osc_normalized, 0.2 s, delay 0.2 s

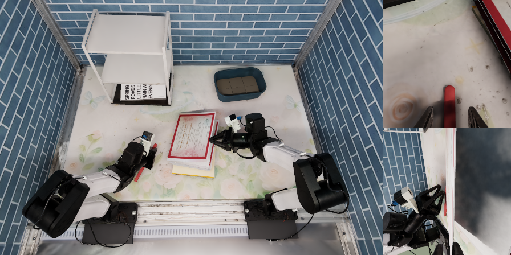R 258 -91 117, 19 90 -40, -9 -39 -92, 9. L 257 165 35, 70 -33 -63, -42 -91 0, 36. Camera -123 17 963, 46 -3 -89, -2 -100 2

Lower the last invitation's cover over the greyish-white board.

[0.029, 0.000, -0.055, -0.051, 0.017, -0.003, 0.67, -0.003, 0.000, -0.030, 0.000, -0.002, 0.009, 0.22]
